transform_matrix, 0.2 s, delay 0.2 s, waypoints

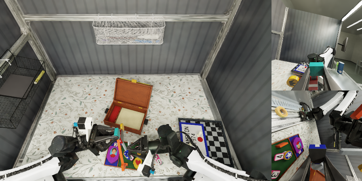R 115 -26 176, -1 96 -27, 23 26 94, 33. L 120 24 337, 7 -92 39, -98 2 22, 31. Camera -122 -49 882, 63 -1 -77, -2 -100 0
right matrix: -0.973 0.232 -0.011 0.115 0.052 0.261 0.964 -0.026 0.227 0.937 -0.266 0.176; gripper: 0.033
left matrix: 0.207 -0.976 0.065 0.120 0.395 0.023 -0.919 0.024 0.895 0.216 0.390 0.337; gripper: 0.031

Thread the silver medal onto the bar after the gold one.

right matrix: -0.979 0.204 -0.010 0.117 0.038 0.230 0.973 -0.023 0.201 0.952 -0.233 0.193; gripper: 0.000
left matrix: 0.207 -0.976 0.066 0.120 0.396 0.022 -0.918 0.025 0.894 0.216 0.391 0.337; gripper: 0.000
